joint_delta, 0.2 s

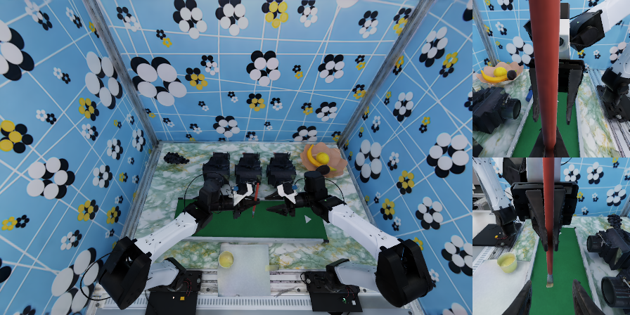R joints 20 74 43 -6 -68 -35, 231 -57 220, -3 97 -22, 100 3 0, 42. L joints -35 72 39 21 46 10, 227 -5 246, 13 -98 -16, -99 -13 0, 8. Camera -105 70 923, 62 0 -78, 1 -100 0

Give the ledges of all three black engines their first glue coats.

R553500470614564583499 L500500500500500500492
